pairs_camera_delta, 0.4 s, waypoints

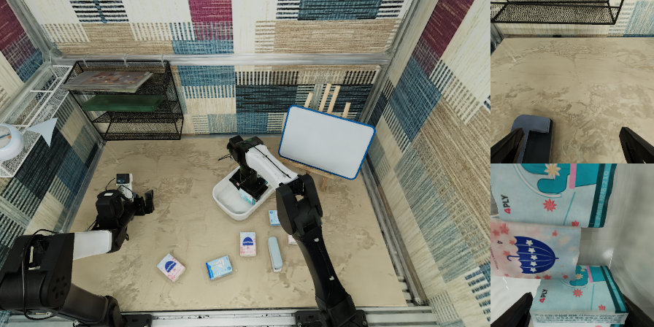R 12 107 984, 1 62 78, 77 50 -40, 80. L -378 104 934, -1 -42 91, 100 -1 1, 93. Camera 886, -1 -62 -78

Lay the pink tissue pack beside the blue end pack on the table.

R: position x=+0 y=+2 z=+1 rotation rx=+0.1 ry=-0.6 rz=-0.4 grip=-1 | L: position x=+0 y=+0 z=+0
